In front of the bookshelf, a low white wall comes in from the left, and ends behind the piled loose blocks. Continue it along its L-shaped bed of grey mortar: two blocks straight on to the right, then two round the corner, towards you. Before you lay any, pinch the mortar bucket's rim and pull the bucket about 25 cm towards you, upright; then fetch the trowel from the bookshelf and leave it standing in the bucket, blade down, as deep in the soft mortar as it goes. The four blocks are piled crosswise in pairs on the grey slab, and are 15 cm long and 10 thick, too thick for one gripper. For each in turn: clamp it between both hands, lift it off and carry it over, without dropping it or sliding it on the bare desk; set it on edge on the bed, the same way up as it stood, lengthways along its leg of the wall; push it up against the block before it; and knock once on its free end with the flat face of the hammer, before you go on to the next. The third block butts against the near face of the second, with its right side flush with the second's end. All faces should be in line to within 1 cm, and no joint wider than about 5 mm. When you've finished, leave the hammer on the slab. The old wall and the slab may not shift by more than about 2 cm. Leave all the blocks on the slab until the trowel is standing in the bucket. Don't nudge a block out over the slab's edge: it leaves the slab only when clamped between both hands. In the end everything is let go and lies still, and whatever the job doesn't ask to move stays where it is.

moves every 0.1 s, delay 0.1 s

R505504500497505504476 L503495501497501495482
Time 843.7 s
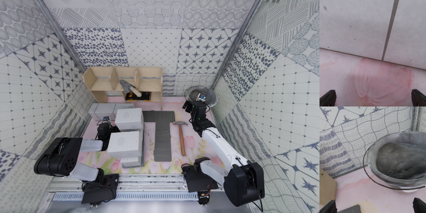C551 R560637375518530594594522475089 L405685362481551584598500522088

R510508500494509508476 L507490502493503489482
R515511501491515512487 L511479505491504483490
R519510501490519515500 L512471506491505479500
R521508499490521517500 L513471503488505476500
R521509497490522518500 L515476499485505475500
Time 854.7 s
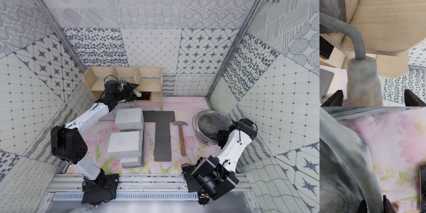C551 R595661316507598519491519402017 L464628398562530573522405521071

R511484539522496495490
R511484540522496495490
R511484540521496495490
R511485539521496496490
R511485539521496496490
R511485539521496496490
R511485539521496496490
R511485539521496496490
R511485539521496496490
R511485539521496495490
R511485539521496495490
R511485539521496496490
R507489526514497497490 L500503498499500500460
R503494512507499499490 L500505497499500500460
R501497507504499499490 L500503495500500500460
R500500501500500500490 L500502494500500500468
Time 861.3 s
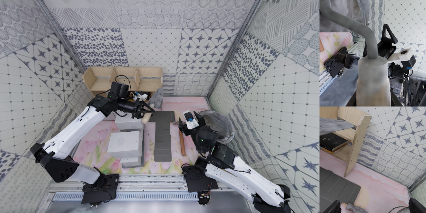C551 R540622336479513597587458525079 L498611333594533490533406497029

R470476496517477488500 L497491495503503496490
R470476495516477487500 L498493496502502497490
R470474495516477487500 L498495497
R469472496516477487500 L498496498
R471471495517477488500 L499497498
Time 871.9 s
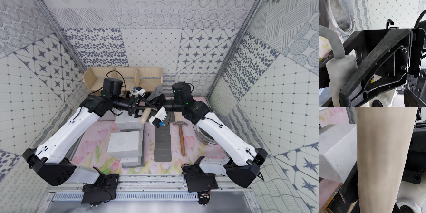C551 R489605341409534522466406507027 L497600330596523488521403486073

R502505503
R502505503
R502505502
R502505502 L500500498500501500512
R501505502 L500501498500501500511
R501502502 L496501496499502500506
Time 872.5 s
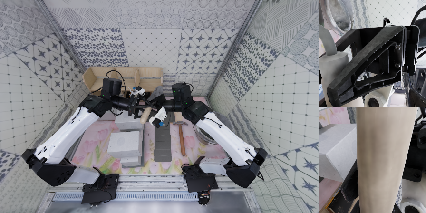C551 R489606341409535522466406507027 L497599330596523487521403486085

L492502493498503501500
L481501491497504501500
L472499492496504501500
R500498499 L464496499498501501500
R499497497 L461496504500499501500
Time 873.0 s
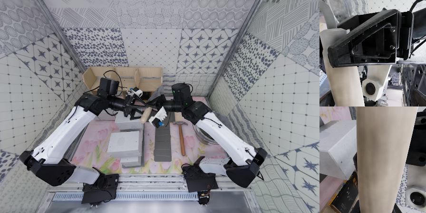C551 R490607342410536525465407509027 L491598327596522484520403487089

R505492498501502505490 L462506513503494506482
R510481499504506511490 L466525524502489513482
R519470501507512517490 L470540526500487517490
R525456502510516523490 L472546526499486518500
R528449504511518526490 L471549527499485519500
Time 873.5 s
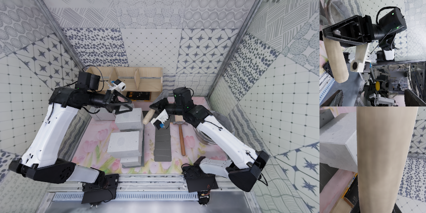C551 R495614344414539532464408516027 L476589329597522495520405474071

R529449506511520527490 L468548527500484520500
R530454506510520527490 L464547528502483521500
R532458504509520526490 L461547529503482521500
R534459503510521526490 L459548530504482522500
R535458502510521527490 L457548531504482522500
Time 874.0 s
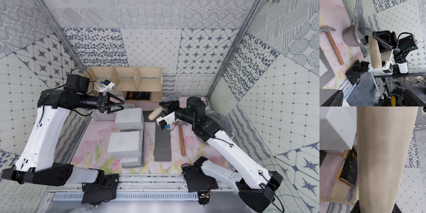C551 R508610345420520557487402516027 L463595336593533515536412469071

R533458500510519526490 L457550531501483523500
R532458499510518526490 L456554530497484524500
R532459498511517525490 L456556530494485524500
R532460498511517525490 L454557528492486524500
R533461497511517525490 L453558528491487524500
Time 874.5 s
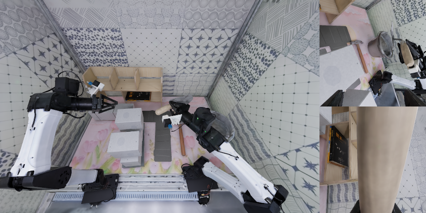C551 R520608347436505577508401512027 L448601343582546535556424468071

R534460497511518525490 L452559528491487524500
R536460495511518526490 L456558525488488520500
R538461494511519527490 L461555520486489516500
R541462494512520528490 L471548516486492512500
R542463493512520529490 L479543512486494509500
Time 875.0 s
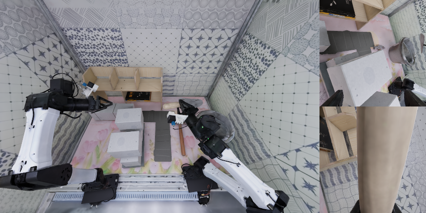C551 R532606348458491591526404503027 L435608349568557545571435474071

R544463493512521529490 L484539510487496508500
R545462491513521530490 L486537509487496507500
R541468495511521528490 L486537509487496507500
R538473497510520527490 L486536509487496506500
R539474497510520527490 L488533507488496506500
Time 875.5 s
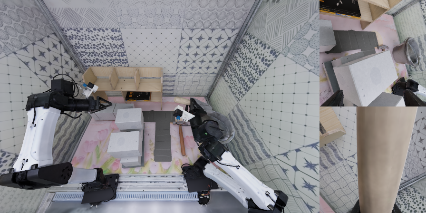C551 R546602348490480597544411486027 L433612350566560545574437476071

R540476496511520526490 L491522503491497505500
R541471492513519527490 L495510500496498504500
R542466490515518529490 L497502499
R542467491516518529490
R541468492516518529490
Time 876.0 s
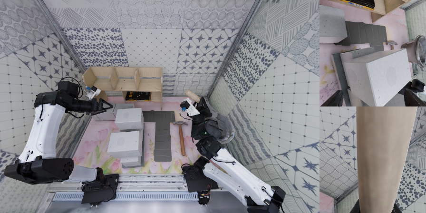C551 R559601350523478595553421469027 L430620351562567541577438485071

R539468494517518529490 L501498500
R539469495518518529490 L501497500
R538472497518518528490 L501497500
R537476498518518527490 L501497500
R535479499517517525490 L501497500
